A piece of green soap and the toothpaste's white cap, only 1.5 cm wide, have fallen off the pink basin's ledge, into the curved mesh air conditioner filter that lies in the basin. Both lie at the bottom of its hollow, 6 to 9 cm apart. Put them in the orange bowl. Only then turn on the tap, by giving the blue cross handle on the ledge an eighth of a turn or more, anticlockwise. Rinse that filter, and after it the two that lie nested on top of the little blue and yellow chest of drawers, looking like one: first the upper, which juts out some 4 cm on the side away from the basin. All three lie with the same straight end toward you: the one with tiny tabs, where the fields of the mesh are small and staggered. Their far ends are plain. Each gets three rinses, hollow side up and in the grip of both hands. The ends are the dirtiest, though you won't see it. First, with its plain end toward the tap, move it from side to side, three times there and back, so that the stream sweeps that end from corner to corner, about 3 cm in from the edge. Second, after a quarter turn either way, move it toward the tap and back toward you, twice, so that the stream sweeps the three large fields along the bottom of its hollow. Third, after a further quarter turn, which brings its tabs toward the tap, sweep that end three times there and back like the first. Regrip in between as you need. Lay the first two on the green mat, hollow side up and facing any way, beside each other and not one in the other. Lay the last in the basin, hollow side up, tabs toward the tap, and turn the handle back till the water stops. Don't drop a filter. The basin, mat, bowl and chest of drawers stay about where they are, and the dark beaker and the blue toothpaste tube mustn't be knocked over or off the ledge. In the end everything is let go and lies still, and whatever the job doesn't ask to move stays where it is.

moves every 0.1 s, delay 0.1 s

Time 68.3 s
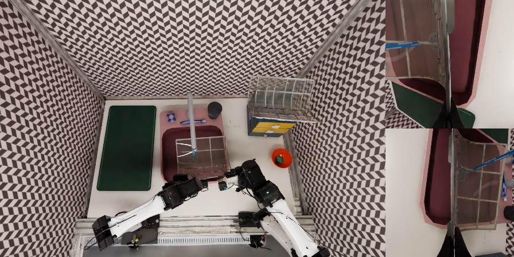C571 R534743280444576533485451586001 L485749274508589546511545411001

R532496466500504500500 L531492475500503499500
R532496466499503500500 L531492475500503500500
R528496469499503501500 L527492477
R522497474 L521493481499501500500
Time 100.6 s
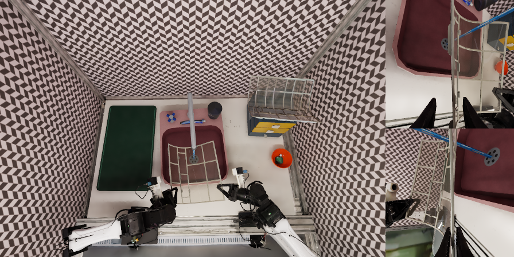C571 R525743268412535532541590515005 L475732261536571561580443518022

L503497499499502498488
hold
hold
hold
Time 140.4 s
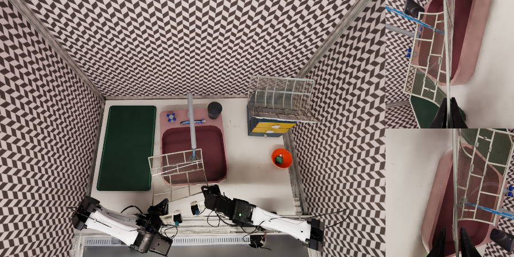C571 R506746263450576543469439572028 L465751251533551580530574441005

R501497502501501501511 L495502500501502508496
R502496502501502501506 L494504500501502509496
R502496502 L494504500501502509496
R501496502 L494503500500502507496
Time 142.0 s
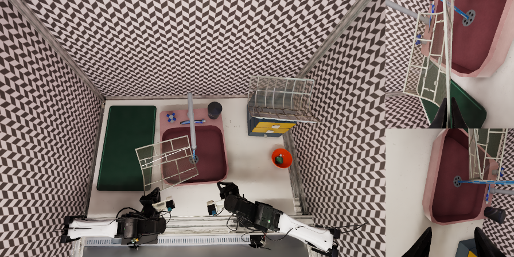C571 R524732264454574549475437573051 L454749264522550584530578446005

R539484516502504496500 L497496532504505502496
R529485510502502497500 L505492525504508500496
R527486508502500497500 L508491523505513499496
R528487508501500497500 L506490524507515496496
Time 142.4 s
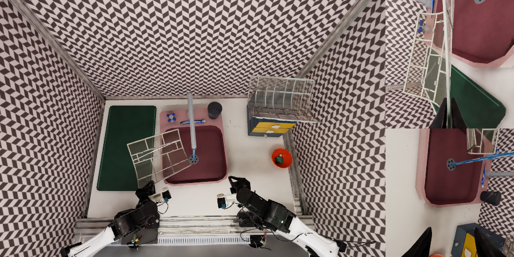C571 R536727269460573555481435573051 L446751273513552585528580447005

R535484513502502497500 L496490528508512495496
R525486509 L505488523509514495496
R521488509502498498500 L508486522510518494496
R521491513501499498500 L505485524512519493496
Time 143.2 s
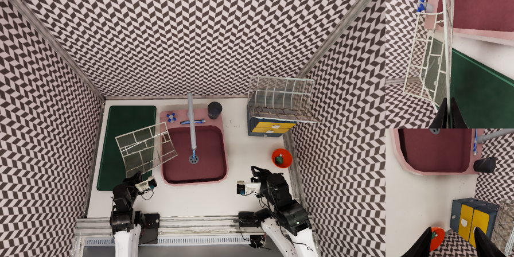C571 R558721280474572564492432573051 L430754284513553584531578446005

R524491527503503500500 L486483530516515497496
R516489524504501500500 L489482525516513499496
R513486526506500500500 L491479526517515500496
R516485528507501501500 L486478527518513501496
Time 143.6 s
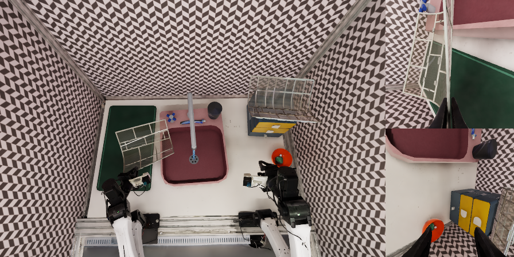C571 R567721286481573566497433574051 L423756290520551584532577445005

R526484532508505501500 L476478530518511501496
R519486527507503500500 L482476526517510502496
R517486528507502500500 L480472527518510504496
R519484530508503500500 L476472527518509505496
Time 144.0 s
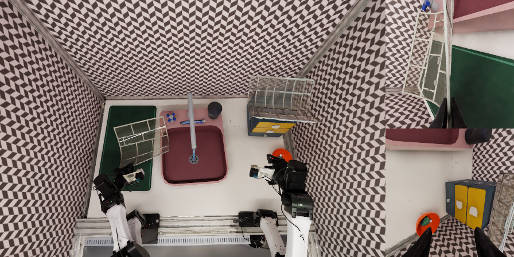C571 R576720294487572569503431572051 L416758296526548584533577446005

R528482535508506500500 L470475530517509503496
R521483529508504499500 L478477525516509503496
R521484529508503499500 L481479525516509503496
R524484529508504499500 L482479528516509504496
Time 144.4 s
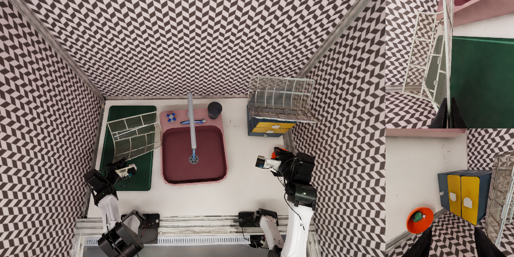C571 R584718302494570571509429570051 L407758302528544585532580449005

R531482534508507499500 L476483532515508503496
R524484529507505499500 L482484526514507503496
R525484526507503498500 L484486528514507504496
R530482524506502498500 L487488532513508505496
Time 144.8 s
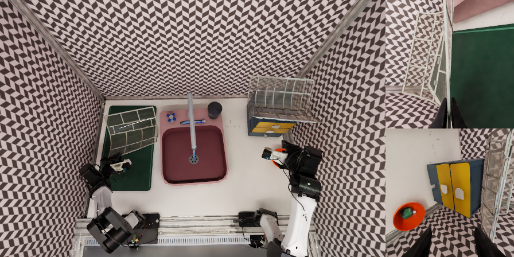C571 R593717309500568574514427567051 L400759310529540587531582451005

R538481526506503497500 L484492539513508506496
R527484522506500497500 L490491531512507505496
R526486520505498497500 L492491531512507505496
R529485518504497496500 L491493534511506506496
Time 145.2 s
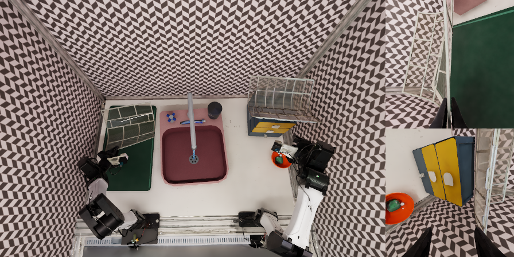C571 R604714315506566575516425564051 L394761319530538587527584454005

R537482521504497496500 L486496541511506506496
R528487517503497496500 L490495532510505505496
R526489516503496496500 L489496530510505505496
R529488516503496496500 L489496531510505505496
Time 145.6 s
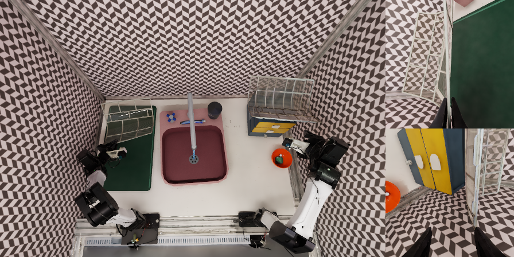C571 R616711319510564576515423563051 L390764328532537588523587456005

R535486519503496496500 L487498536510505506496
R530490516502497497500 L491498529509504505496
R522495515501496498500 L495495520508504504496
R517498514501496499500 L497492515508504503496
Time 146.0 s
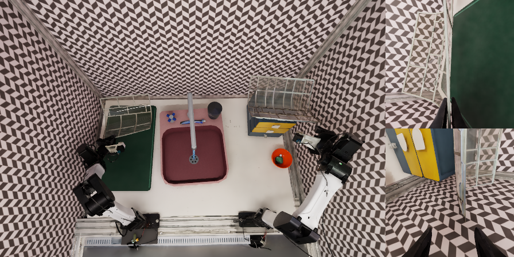C571 R627708323513562577512422561051 L386767337532535588520588458005

R517497515501496499500 L498491514507504503497
R517500513501497499500 L499493512507504503496
R514500512501497499500 L501494510506504502496
R510500510501497499500 L501495509506504502496
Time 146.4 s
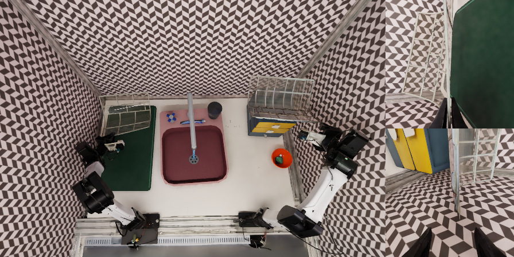C571 R633707327513562578510421561051 L384766339532534588518589459005

R508499511502497499500 L502494508506503502496
R507500511 L502493507506503502496
R506501512 L503493505506503501496
R507501514 L503493505506504501496
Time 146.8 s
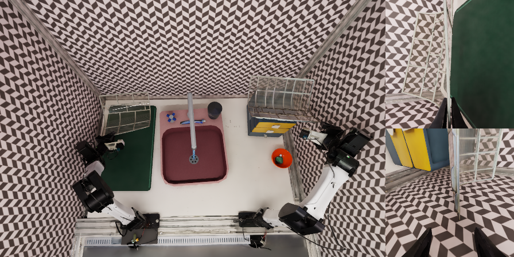C571 R634708328513562577510422561051 L384767340531534588518589459005

R506500513 L503493505506504501496
R505499511502498499500 L503493505506504501496
R503497509 L503493504505503501496
R503496508502498499500 L503492503505503500496
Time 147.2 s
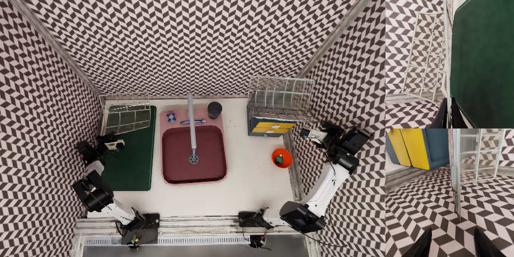C571 R636709330513562577510422562051 L384767341531533589517590460005

R503497507 L503493502504503500496
R503499506 L502496501
R502500505
R500499504
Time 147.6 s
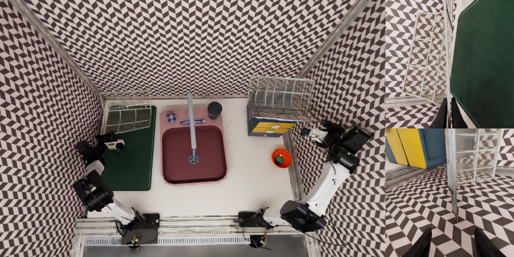C571 R636709331513562578509421561051 L385765342534530589515592464005

R499498503
R499498501
hold
hold
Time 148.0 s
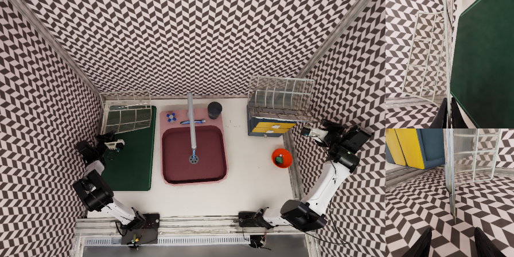C571 R636709332512561578508421560051 L385765342534529589515592464005

hold
R502508512 L500512499498499500496
R504517523499501499500 L500523499496499501496
R505518523 L500523499497499501496
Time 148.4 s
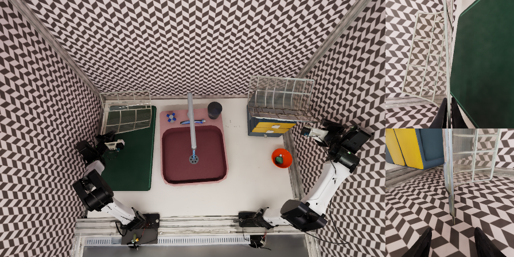C571 R637709333512560579507420560051 L385766342535530589516592463005

R505518520 L500526499497499502496
R506511514 L499525499498499503496
R506506508501503499500 L499522499499499503496
R504505505 L499519499499499503496
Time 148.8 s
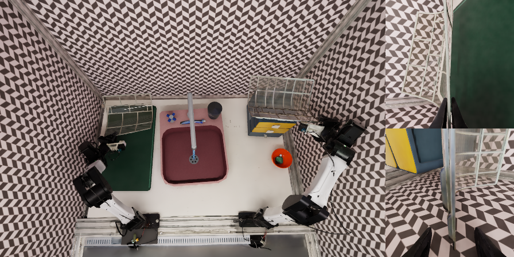C571 R637714339512561579506421561051 L385773342535532588517590460005

R502505502 L500511499500499503496
R501507501498503501500 L500505498500499504496
R501508500498503502500 L500503498500499503496
R501508500498503502500 L500504498500499503496
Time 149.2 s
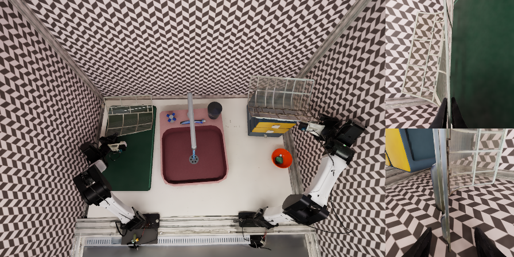C571 R638713340513559580505420559051 L385776342535532588516590460005

R501508499498502502460 L500504498500499502534
R501508499498502501460 L500504498500499502534
R500507499498501501467 L501505497499499502523
R500505500499500501488 L501506497
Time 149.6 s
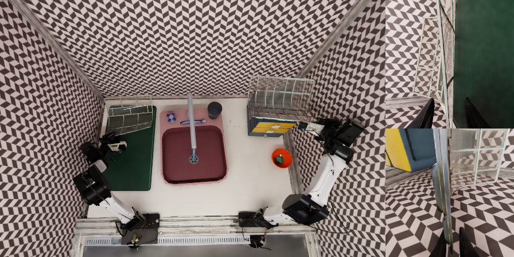C571 R638714340514560578507420560008 L385776342534532588515591462037

L501505497
L500502499
R499498499
R499498499
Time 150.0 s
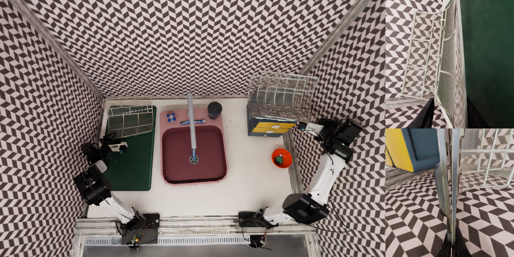C571 R638716340514561578508421561001 L385777341533533588514591461037

R499493499 L499498495
R499489499 L497496491
R498478498 L494493481
R497467498 L492486475
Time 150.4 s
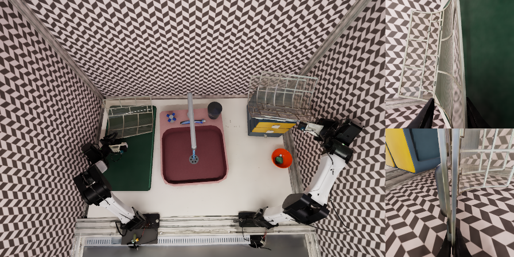C571 R638716340513562577509422561001 L385779340534534588514590459037

R495462493505499499499 L490481477
R492467488505499499499 L493479484503501500500
R490476485505499500500 L499484490503503500500
R491473483506499500500 L502488492502503499500
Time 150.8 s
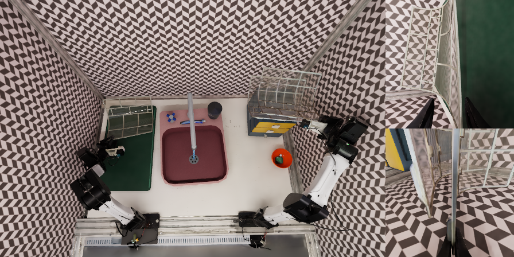C571 R638709340513560579507420560001 L382776334531535588514590459037

R491471484506500499500 L501489493502502499500
R493474488506500499500 L500488494
R493479489505500500500 L500487496
R493481490505500500500 L500487497502502499500
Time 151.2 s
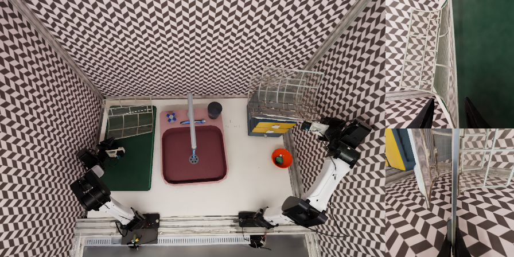C571 R637704337514557581507418557001 L382777333532536588515590458037

R494481489505500500500 L499487498502502499500
R494478489505500500500 L499487498503502500500
R494476489506500499500 L498487499503501500500
R494478490505500499500 L499491500
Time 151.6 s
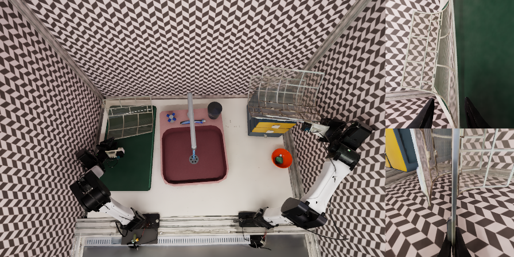C571 R636703336514556581507417556001 L382775332533535588515590459037

R494480491505500499500 L500496501
R495483492504500500500
R496486493504500500500
R496487494504500500500
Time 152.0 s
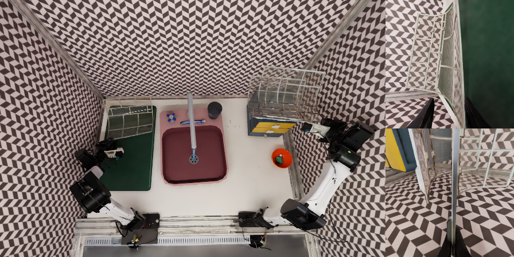C571 R635701335514555582506417555001 L382774332534533588514591460037

R497487494503500500500
R497486495504500499500
R498488497
R499492499
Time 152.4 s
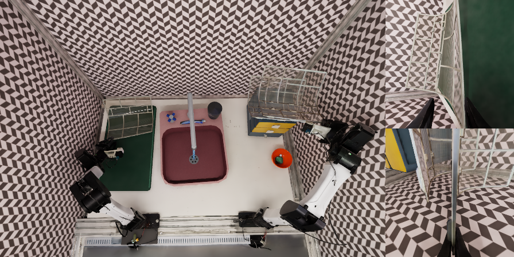C571 R634699333514554583507416553001 L382774332534533588515590460037

R500497501
R502500502
R502500502
R502500501
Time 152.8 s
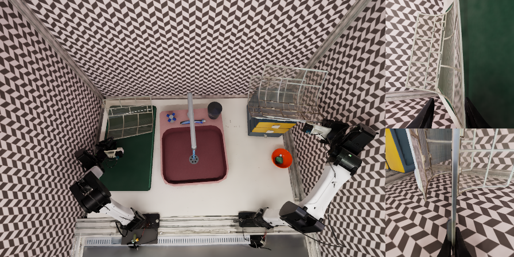C571 R634697333514552584506415552001 L382773332534533588515590460037

hold
hold
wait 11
R495501496499501501500 L505496497499500500514
R491500490 L511492494499499500514
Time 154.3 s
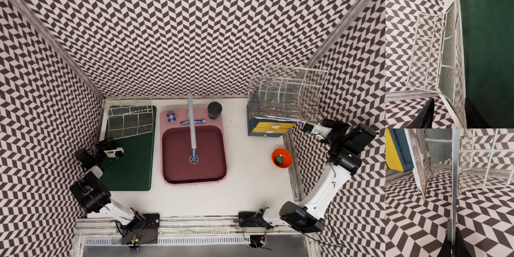C571 R634697333514552584506415552001 L382773332534533588515591460040

R482499480498503501500 L521483487498498499508
R474497470498504501500 L530474481497497498500
R469493464498505500500 L534468481497497498500
R466491463498505500500 L534468481497497498500
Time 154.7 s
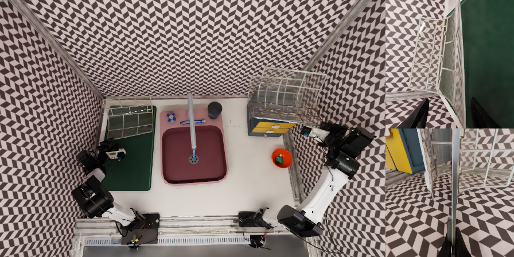C571 R631697328515553583507415553001 L387769329532534588515590459051

R467495463497506501500 L533475479495496496500
R469502463495506502500 L534480476493495495500
R478507471494506503500 L525489481493496495500
R478507471494506503500 L526489480493496495500
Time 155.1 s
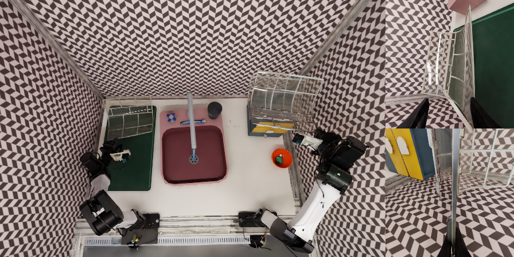C571 R620692319518552584507415551001 L397757324530534589516590460051

R477507469494507503500 L527490479492496495500
R472507464494507503500 L534487474492496495500
R478505469495506502500 L527489479493497496500
R478504468496506502500 L526494476492497496500
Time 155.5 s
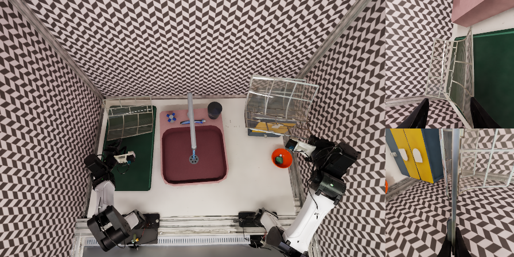C571 R613692311520554582510416553001 L406750320529536589518589458051

R478507467495507502500 L528502473490498496500
R473509464493507503500 L534502467489499497500
R481508470494506502500 L528503473491500498500
R483512471494506502500 L526506472490500498500
